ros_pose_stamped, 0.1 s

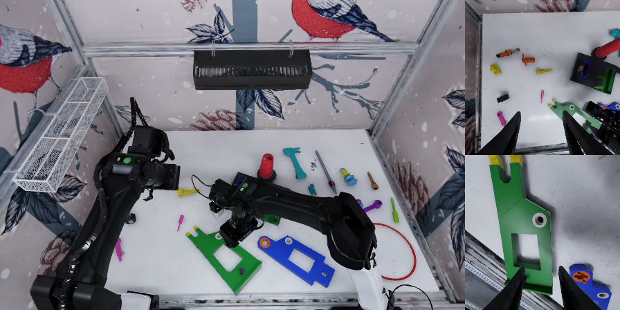R 212 63 73, -10 15 -98, 69 -70 -18, 50. L 320 261 249, 49 -4 -87, -6 -100 1, 60. Camera -126 71 876, 65 0 -76, -1 -100 0
right_pose: {position: {x: 0.2120, y: 0.0633, z: 0.0726}, orientation: {x: -0.921, y: -0.378, z: 0.018, w: 0.088}}
right_gripper: {position: 0.0497}
left_pose: {position: {x: 0.3202, y: 0.2611, z: 0.2487}, orientation: {x: 0.966, y: -0.029, z: 0.256, w: 0.012}}
left_gripper: {position: 0.0596}

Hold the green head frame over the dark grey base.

right_pose: {position: {x: 0.1980, y: 0.0481, z: 0.0552}, orientation: {x: -0.906, y: -0.422, z: 0.026, w: -0.010}}
right_gripper: {position: 0.0493}
left_pose: {position: {x: 0.2879, y: 0.2769, z: 0.2464}, orientation: {x: 0.977, y: -0.003, z: 0.212, w: -0.001}}
left_gripper: {position: 0.0602}
